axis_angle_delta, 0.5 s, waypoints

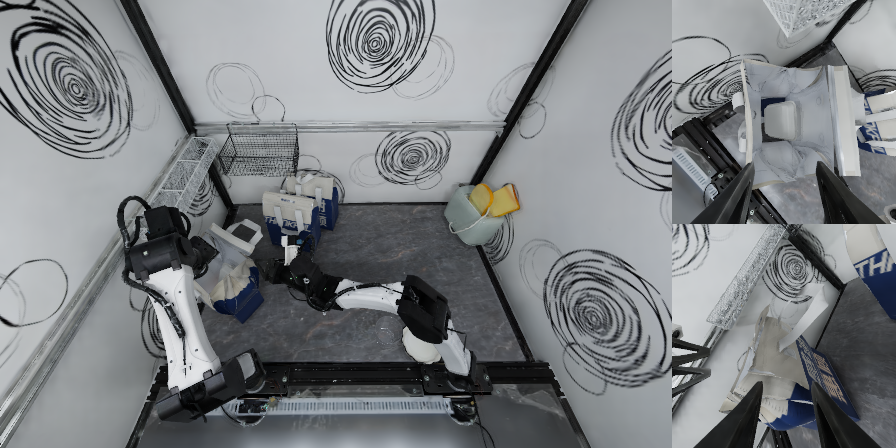R 280 281 236, 50 86 -13, 45 -38 -81, 49. L 224 422 331, 43 26 -86, 78 -58 22, 60. Camera -121 60 900, 64 0 -77, -1 -100 0

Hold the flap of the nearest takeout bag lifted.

right position: -0.1 -0.2 4.4; rotation: 0.93 -0.31 -0.20 7.5; gripper: 5.0
left rotation: -0.39 0.65 -0.65 0.1; gripper: 6.0
